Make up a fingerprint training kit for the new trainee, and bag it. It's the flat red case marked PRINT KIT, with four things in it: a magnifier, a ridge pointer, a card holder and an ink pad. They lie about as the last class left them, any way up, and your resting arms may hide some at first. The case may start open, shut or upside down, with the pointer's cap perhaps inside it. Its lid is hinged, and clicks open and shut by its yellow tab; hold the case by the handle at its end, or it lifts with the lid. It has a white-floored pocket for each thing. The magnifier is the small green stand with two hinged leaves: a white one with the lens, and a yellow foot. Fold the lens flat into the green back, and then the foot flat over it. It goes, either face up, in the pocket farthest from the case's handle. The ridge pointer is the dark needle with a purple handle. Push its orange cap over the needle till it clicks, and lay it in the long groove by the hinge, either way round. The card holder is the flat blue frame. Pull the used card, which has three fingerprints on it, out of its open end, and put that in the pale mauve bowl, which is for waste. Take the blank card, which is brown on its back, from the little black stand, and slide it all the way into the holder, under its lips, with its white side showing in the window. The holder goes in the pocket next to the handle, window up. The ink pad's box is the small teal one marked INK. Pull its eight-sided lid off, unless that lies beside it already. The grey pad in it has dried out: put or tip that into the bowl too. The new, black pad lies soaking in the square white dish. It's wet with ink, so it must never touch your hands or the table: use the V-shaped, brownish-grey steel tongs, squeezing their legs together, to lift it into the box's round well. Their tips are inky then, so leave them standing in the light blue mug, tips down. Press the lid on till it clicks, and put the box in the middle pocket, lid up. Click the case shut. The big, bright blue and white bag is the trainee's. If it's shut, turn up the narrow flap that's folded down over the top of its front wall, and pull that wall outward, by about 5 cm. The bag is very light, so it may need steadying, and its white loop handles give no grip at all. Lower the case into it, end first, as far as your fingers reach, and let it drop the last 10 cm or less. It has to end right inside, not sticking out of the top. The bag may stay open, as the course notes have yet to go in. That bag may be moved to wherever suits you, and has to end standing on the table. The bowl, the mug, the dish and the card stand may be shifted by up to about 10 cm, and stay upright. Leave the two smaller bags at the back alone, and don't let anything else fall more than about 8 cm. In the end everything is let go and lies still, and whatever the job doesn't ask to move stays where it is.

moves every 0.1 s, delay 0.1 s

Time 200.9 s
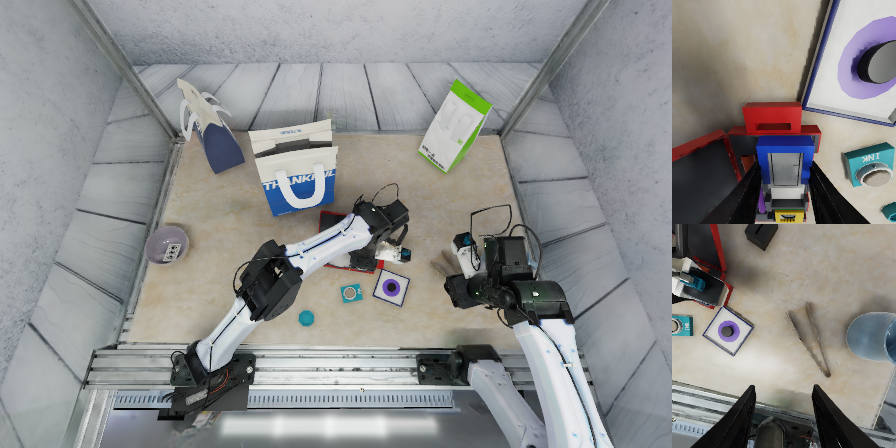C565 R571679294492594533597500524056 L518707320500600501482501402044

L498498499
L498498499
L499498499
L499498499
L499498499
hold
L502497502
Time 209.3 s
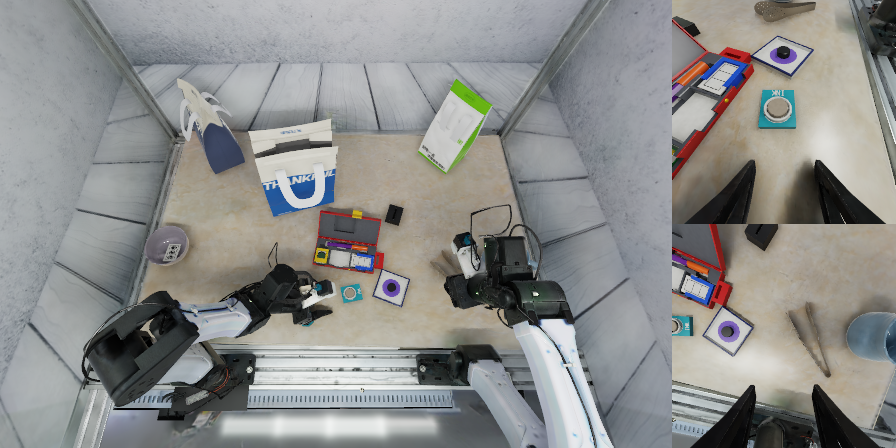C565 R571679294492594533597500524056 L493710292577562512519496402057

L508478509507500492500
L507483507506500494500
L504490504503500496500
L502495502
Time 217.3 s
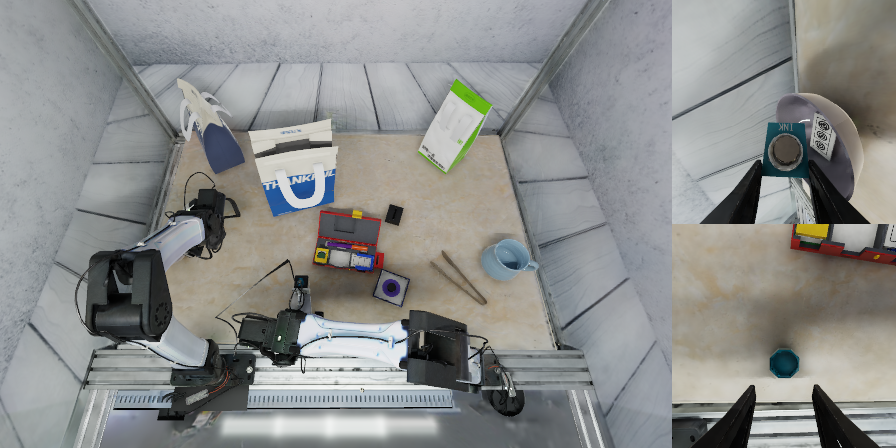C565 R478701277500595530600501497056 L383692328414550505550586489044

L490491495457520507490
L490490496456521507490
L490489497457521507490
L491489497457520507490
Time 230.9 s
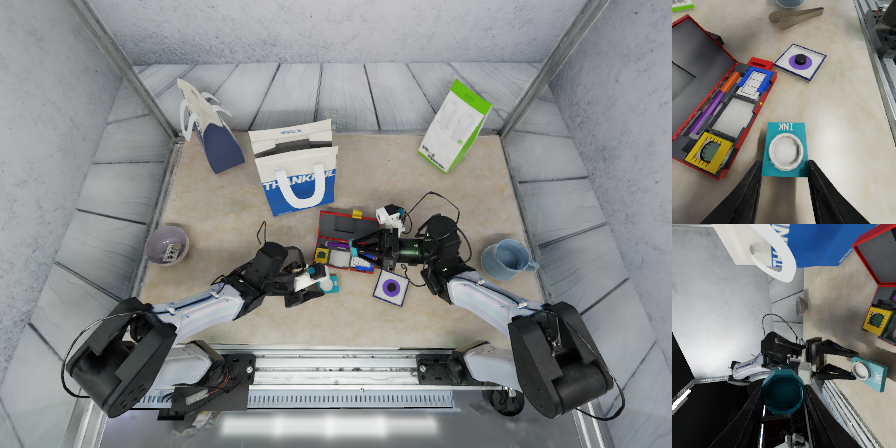C565 R508664312401508510507600495039 L490703300577563511515499401044

R499490502505500502490 L532497490503514488490
R499492502504500501490 L528498492502509490490
R499494502 L528502492501508491490
R499495502 L522501494500506492490
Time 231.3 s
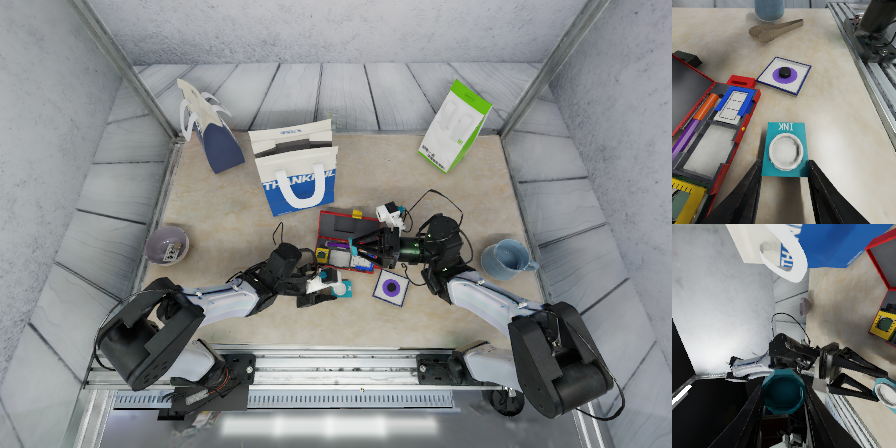C565 R508662312401506509506600498039 L498705298581559503504500400044

R499495502 L515502498501504493490
R500497501 L511502498501504493490
L509504497501504494490
L508506496500504495490
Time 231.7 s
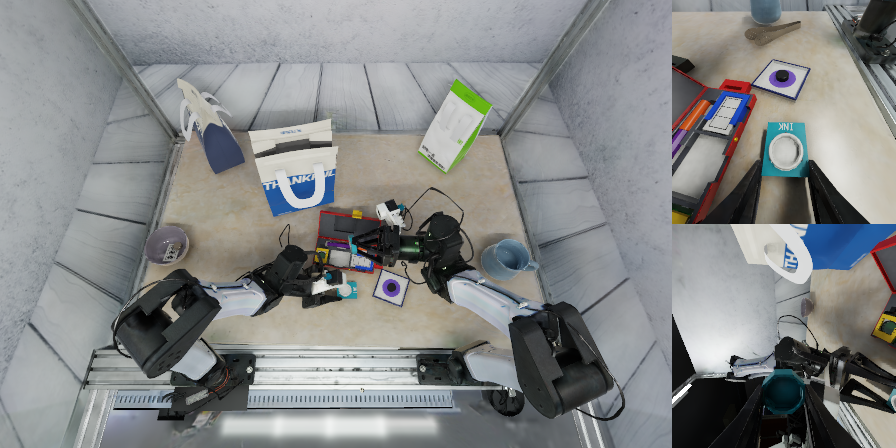C565 R508661313401505509505600500039 L501707298582557503503500400044

L506504494500504495490
L506505494499504495490
L505507493499504496490
L504508492499504496490
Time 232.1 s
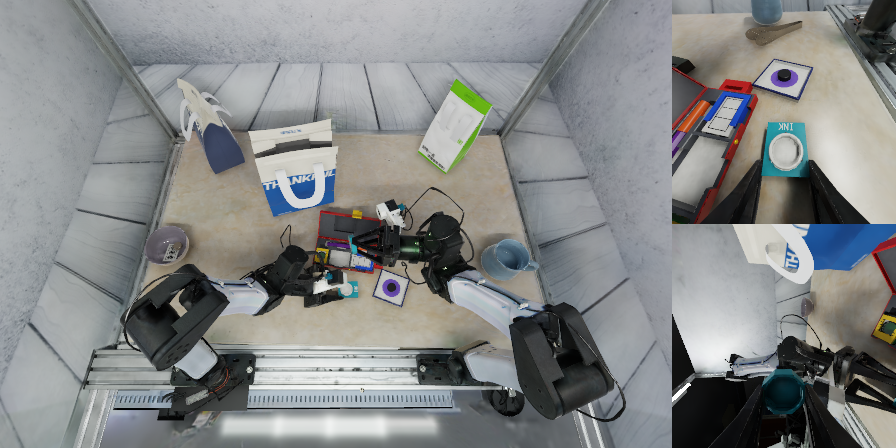C565 R508661313401505509505600500039 L502709299583556504503502400044

L503505491498504496490
L503502491499504496490
L503502490498504497490
L502503490498504497490
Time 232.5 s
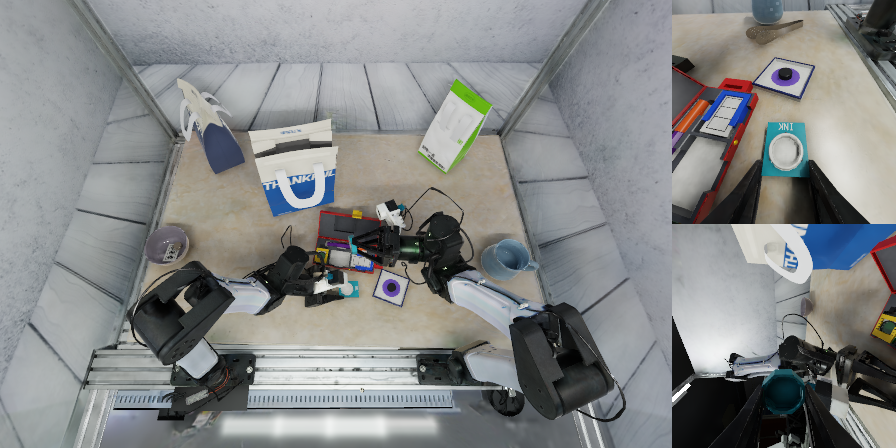C565 R508661313401505509505600500039 L502710300583556504503502400044

L502503490498504497490
L501503490498504497490
L501501491498503498490
L501501493498503499490
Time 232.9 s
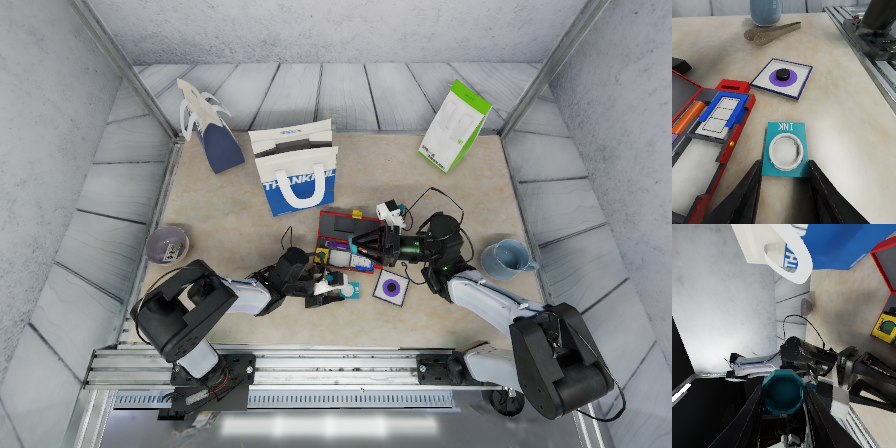C565 R508661313401505509505600500039 L503710299584554503502502400044

L500501495
L500501498
hold
hold
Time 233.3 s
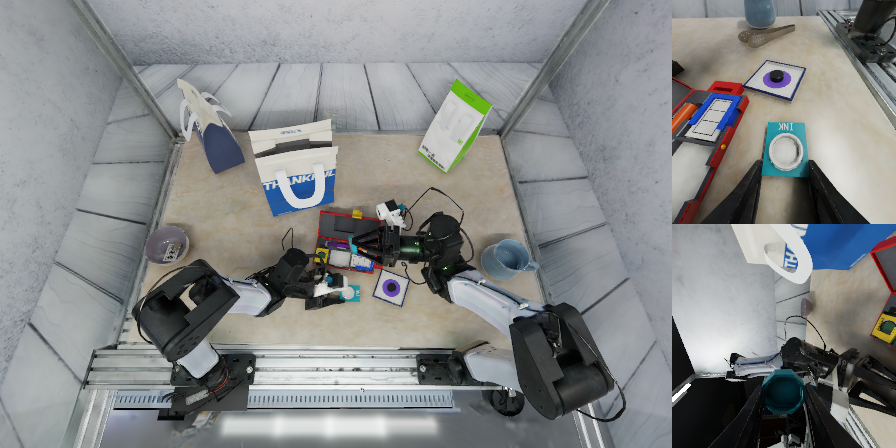C565 R508661313401505509505600500039 L503710297584554500500500400044

hold
hold
L499501501500499500523
L499501501500499500523
L499501501500500500522
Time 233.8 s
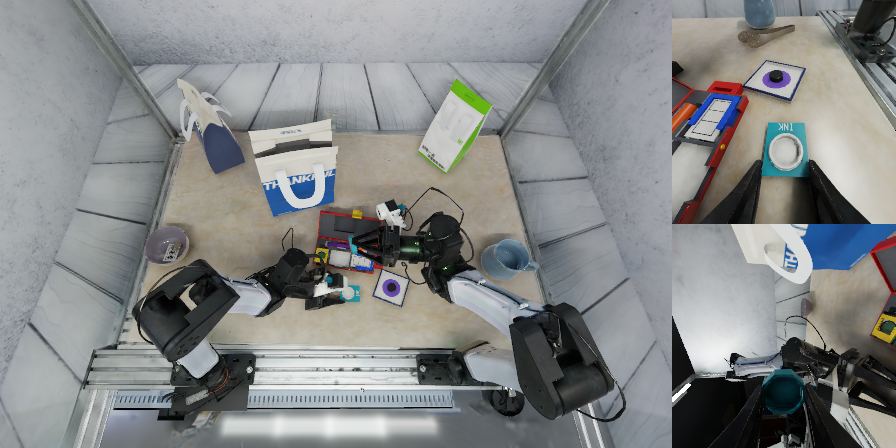C565 R508661313401505509505600500039 L503710297585553500500500400054

hold
hold
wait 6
L491495499
L482490499
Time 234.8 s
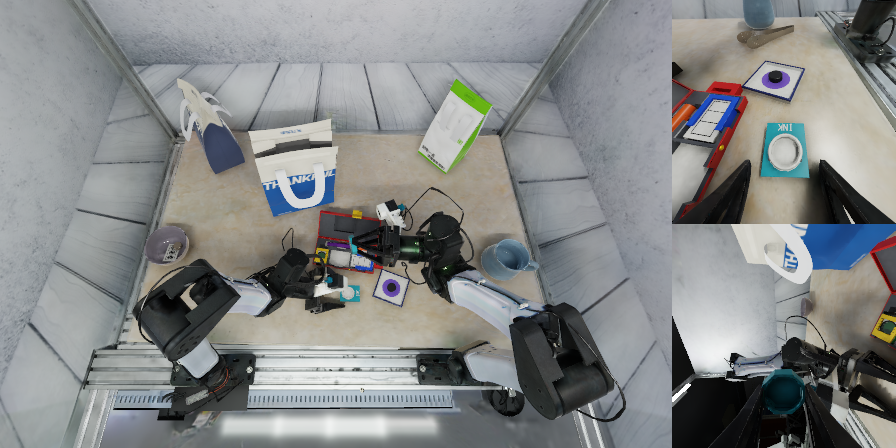C565 R508661313401505509505600500039 L503710297585553499499500400066

L474484499
L471479499
L477473500501500497500
L481472499500500495500
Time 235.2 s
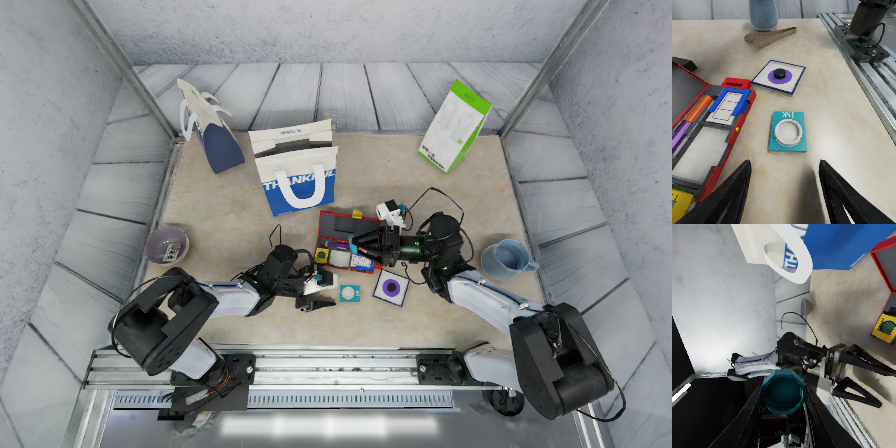C565 R508661313401505509505600500039 L497707298584554501501500400066

L491465502500498489500
L499458506501496484500
L505451510501495480500
L508443515503494477500
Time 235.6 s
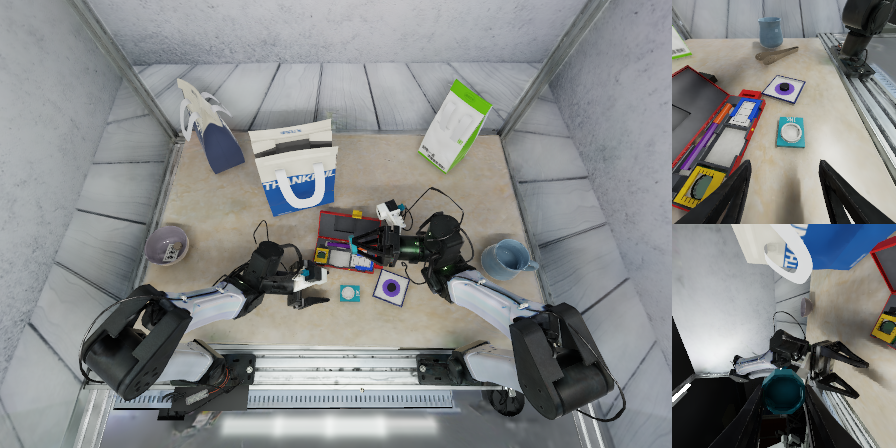C565 R508661313401505509505600500039 L493698299589545504504500400066

L510438518504493476500
L510435518505492475500
L509433518505492474500
L508432518505491474500
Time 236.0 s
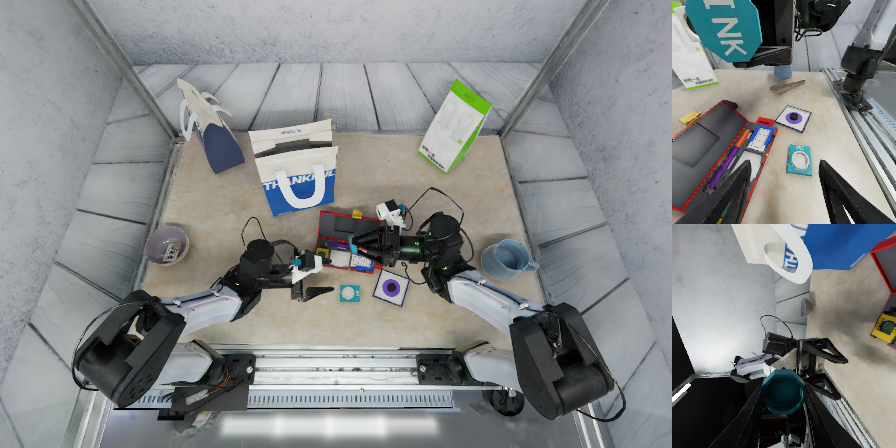C565 R508661313401505509505600500039 L496684303596527510511500401066

L508431519505491473500
L507432519505490474500
L504449516504492480500
L503462512504494486500
